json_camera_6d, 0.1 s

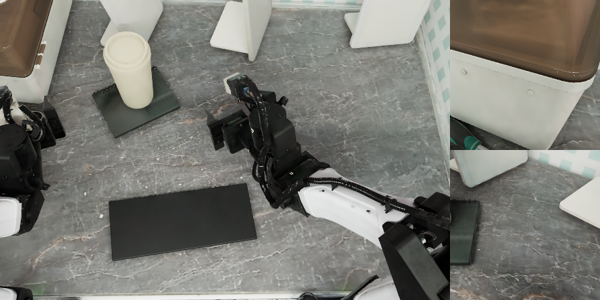R 13 -88 820, -42 -60 68, 88 -44 15, 94. L -401 -80 816, -34 -72 60, 94 -27 21, 94. Camera 851, 7 -38 -92
{"right": {"position": [0.013, -0.088, 0.820], "rotation": [-0.210, -0.666, -0.715, 0.883, -0.443, 0.153], "gripper": 0.094}, "left": {"position": [-0.401, -0.080, 0.816], "rotation": [-0.012, -0.635, -0.773, 0.941, -0.269, 0.206], "gripper": 0.094}}

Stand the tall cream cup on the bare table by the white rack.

{"right": {"position": [-0.024, -0.091, 0.814], "rotation": [-0.215, -0.671, -0.709, 0.844, -0.493, 0.211], "gripper": 0.094}, "left": {"position": [-0.401, -0.080, 0.816], "rotation": [-0.012, -0.634, -0.773, 0.941, -0.269, 0.206], "gripper": 0.094}}
